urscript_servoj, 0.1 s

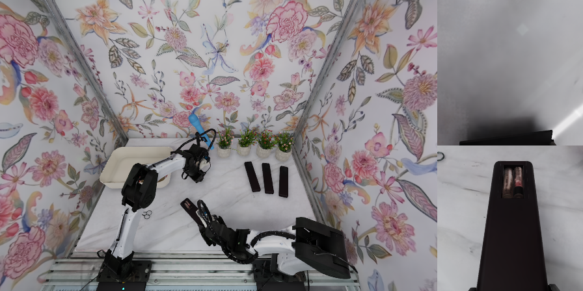R joints 72 78 23 18 23 15, 166 -3 82, 60 58 -55, 70 -71 1, 47. L joints -29 134 104 -46 4 15, 439 51 17, 18 -18 -97, -69 -72 1, 53. Camera -112 -68 870, 68 0 -73, 0 -100 0
servoj([1.2486, 1.3542, 0.4028, 0.3119, 0.3934, 0.2686]) # right
rq_move(128) # right
servoj([-0.5008, 2.3363, 1.8212, -0.7999, 0.0779, 0.2565]) # left
rq_move(112) # left

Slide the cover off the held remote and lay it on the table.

servoj([1.2512, 1.3506, 0.4018, 0.3183, 0.3928, 0.2696]) # right
rq_move(252) # right
servoj([-0.5002, 2.3381, 1.8354, -0.8152, 0.1134, 0.2737]) # left
rq_move(125) # left
